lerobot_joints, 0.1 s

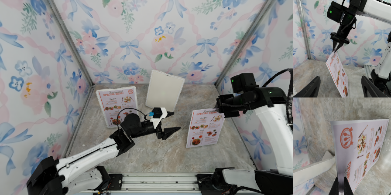R joints 3 80 97 -83 -1 85, 289 -288 286, 40 5 -91, -91 -12 -41, 8. L joints -49 69 42 33 27 -3, 197 -46 329, 21 -97 9, -98 -21 2, 69. Camera -51 74 797, 63 0 -78, 0 -100 0
{"right_j1.pos": 3.5, "right_j2.pos": 79.7, "right_j3.pos": 97.0, "right_j4.pos": -83.3, "right_j5.pos": -1.4, "right_j6.pos": 85.4, "right_grip.pos": 9, "left_j1.pos": -49.5, "left_j2.pos": 69.1, "left_j3.pos": 42.4, "left_j4.pos": 32.6, "left_j5.pos": 27.4, "left_j6.pos": -3.2, "left_grip.pos": 75}

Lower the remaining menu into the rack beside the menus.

{"right_j1.pos": 5.6, "right_j2.pos": 70.5, "right_j3.pos": 95.1, "right_j4.pos": -84.4, "right_j5.pos": -1.5, "right_j6.pos": 87.7, "right_grip.pos": 0, "left_j1.pos": -51.7, "left_j2.pos": 76.0, "left_j3.pos": 41.4, "left_j4.pos": 45.5, "left_j5.pos": 25.5, "left_j6.pos": -4.7, "left_grip.pos": 76}
